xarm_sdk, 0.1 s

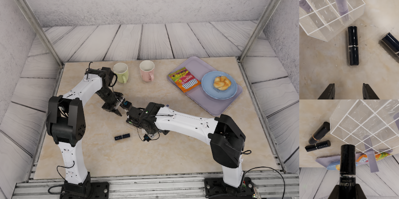R 275 -63 135, 52 -43 -74, 74 65 14, 19. L 347 157 80, -19 -42 -89, -85 52 -6, 34. Camera -83 26 873, 53 -1 -85, -3 -100 -1
right.set_servo_cartesian([274.9, -63.4, 134.5, 169.1, 41.1, 124.1])
right.set_gripper_position(173)
left.set_servo_cartesian([347.2, 156.9, 80.3, -175.9, -27.0, -123.3])
left.set_gripper_position(312)

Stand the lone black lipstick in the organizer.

right.set_servo_cartesian([276.8, -71.7, 125.6, 180.0, 46.6, 137.5])
right.set_gripper_position(65)
left.set_servo_cartesian([339.1, 153.1, 64.5, -179.8, -35.0, -119.7])
left.set_gripper_position(316)
